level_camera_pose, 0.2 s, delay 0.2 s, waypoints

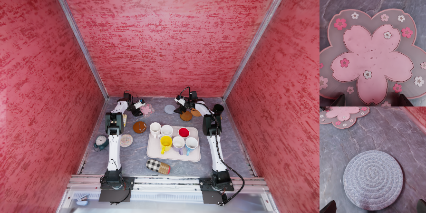R 146 879 730, -76 59 28, 37 2 93, 95. L -180 914 710, 51 81 29, 48 0 -88, 66. Camera 928, 0 76 64, 100 0 0
R537720432424559528537502593095 L455729427551581529548500412066

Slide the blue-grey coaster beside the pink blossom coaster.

R537720433424559529537502593095 L452720427550583525548498412063
